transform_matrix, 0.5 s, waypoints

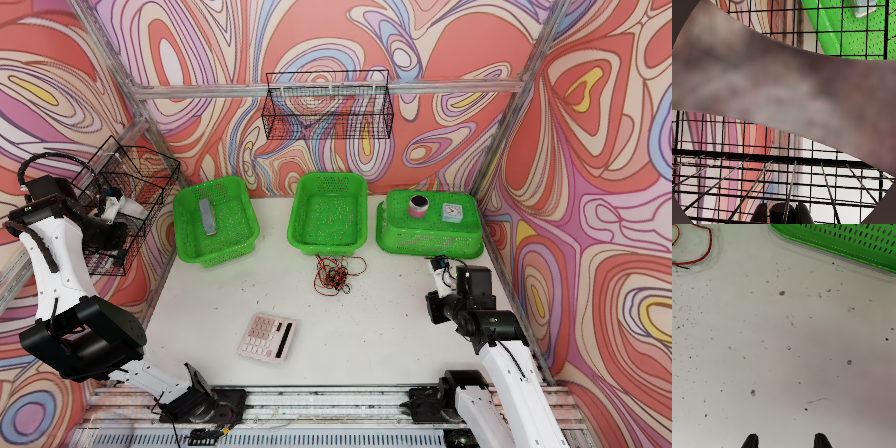R 220 -282 147, 62 15 -77, 25 -97 1, 27. L 322 521 281, 45 22 -87, 3 -97 -23, 12. Camera -122 -52 853, 65 3 -76, 0 -100 -3
right matrix: 0.746 0.248 0.618 0.220 0.195 -0.969 0.153 -0.282 0.636 0.006 -0.771 0.147; gripper: 0.027
left matrix: 0.894 0.026 0.447 0.322 -0.080 -0.973 0.216 0.521 0.440 -0.229 -0.868 0.281; gripper: 0.012

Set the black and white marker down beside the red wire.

right matrix: 0.747 0.249 0.617 0.220 0.196 -0.968 0.153 -0.281 0.636 0.007 -0.772 0.147; gripper: 0.026
left matrix: 0.896 0.022 0.443 0.321 -0.078 -0.976 0.206 0.510 0.437 -0.219 -0.872 0.334; gripper: 0.008
